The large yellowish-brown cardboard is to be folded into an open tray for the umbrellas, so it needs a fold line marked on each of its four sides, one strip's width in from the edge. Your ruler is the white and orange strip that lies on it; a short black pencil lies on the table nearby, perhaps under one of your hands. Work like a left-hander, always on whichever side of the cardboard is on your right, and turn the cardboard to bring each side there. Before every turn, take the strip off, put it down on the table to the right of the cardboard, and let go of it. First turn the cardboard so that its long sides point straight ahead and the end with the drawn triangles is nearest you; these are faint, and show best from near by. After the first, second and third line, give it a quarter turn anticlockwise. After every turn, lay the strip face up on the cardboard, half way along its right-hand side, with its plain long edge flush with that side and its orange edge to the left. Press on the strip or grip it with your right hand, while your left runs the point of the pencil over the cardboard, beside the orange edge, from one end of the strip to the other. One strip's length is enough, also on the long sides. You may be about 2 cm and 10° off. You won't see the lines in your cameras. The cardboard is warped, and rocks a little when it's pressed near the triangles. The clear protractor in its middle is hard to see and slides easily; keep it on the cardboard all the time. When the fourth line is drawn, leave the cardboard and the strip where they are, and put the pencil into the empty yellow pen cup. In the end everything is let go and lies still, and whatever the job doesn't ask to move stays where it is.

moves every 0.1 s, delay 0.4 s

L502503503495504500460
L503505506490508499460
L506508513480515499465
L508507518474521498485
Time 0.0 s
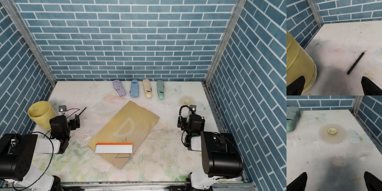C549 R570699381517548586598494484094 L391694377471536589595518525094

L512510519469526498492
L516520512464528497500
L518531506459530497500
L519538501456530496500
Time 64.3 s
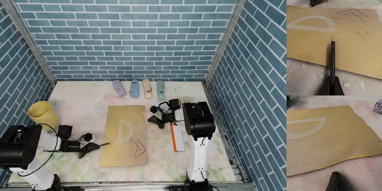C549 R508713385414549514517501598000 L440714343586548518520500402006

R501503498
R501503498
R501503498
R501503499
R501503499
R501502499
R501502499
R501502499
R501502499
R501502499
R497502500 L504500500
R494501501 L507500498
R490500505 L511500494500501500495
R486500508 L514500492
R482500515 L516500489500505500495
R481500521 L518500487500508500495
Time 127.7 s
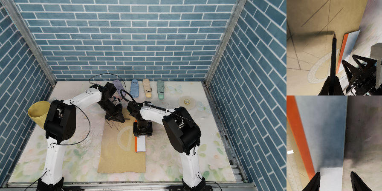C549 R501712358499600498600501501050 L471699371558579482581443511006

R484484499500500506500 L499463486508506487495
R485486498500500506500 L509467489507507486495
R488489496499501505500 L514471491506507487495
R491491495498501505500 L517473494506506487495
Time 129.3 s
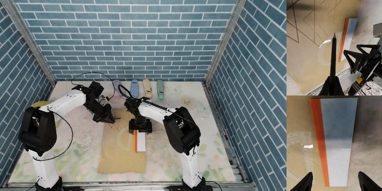C549 R497706359495600496600505501075 L461687363561578489579439508006

R500498501
hold
hold
hold
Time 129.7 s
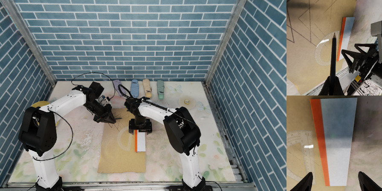C549 R497705359495600497600505501075 L462687363563577489578437508006

R500511502
R499521504501499500500
R499526503
R501528501
R501528500
R502528500498499498500
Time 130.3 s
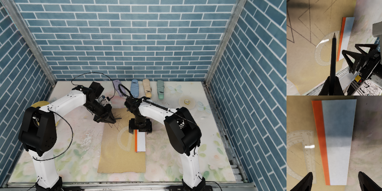C549 R496705359494600497600506501075 L462687363563577489578437508006

R503526499497499497500
R504522498497499497500
R504519497497499497500
R504517497497499497500
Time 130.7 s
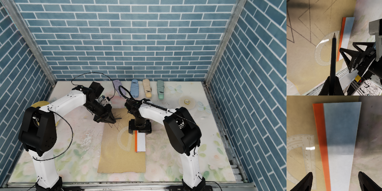C549 R496708360493600500600507501075 L462687363563577489578437508006

R505517496497499497500
R505518496497499497500
R505516496497499497500
R503510498
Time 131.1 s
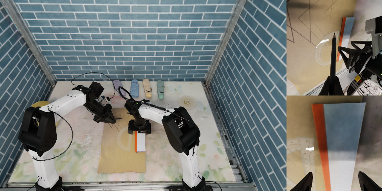C549 R495710360492600500600508501075 L462687363563577489578438508006

R501503501
R501502501
R501502501
R501502501
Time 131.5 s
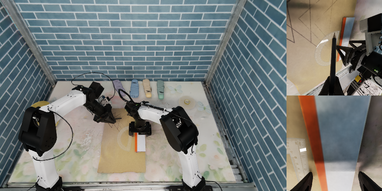C549 R496713359495600497600506501075 L462687363563577489578438508006

R501502500
R501502500
R501502500500501499478
R501502501500501499478
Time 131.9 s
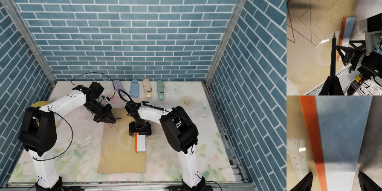C549 R496713359495600497600506502075 L462687363563577489578438508006

R503502501500501498488
R503502500500501498495
R503502500500501498495
R503502499500501498495
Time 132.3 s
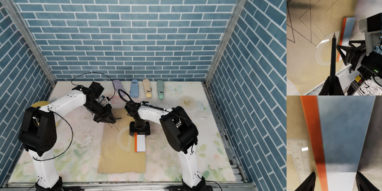C549 R495713359493600498600507502065 L462687363563577489578438508006

R504495500500501498505
R504489499
R515474501
R527460501
R545461503
R559463506503500500500
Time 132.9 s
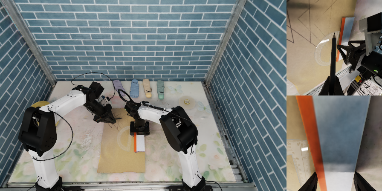C549 R495713360493600498600507502058 L462687363563577489578438508006

R567471504504499500500
R569481500502498499500
R567485500502497499500
R565485501503496500500
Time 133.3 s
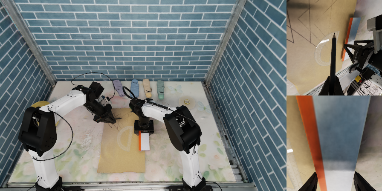C549 R504709360496600495600504501058 L462687363563577489578438508006

R564489503504495500500
R562493503504495500500
R539504503505494501500
R518511503505494501500
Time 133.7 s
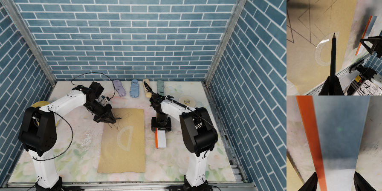C549 R528707362498600494600501497058 L462687363563577489578438508006

R500510504506494502500
R495508507506496502500
R495503507505497502500
R495500505504498502500
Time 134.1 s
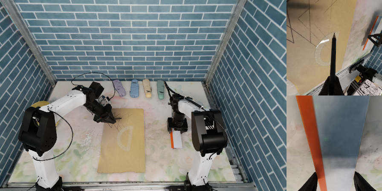C549 R548710362500600493600500496058 L462687363563577489578438508006

R495496503503499502500
R495495501
R496495500
R496495500
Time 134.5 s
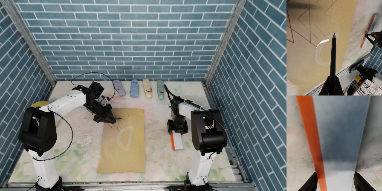C549 R548714363499600495600501500058 L462687363563577489578438508006

R496495500
R496494501
R497494501
R498494501
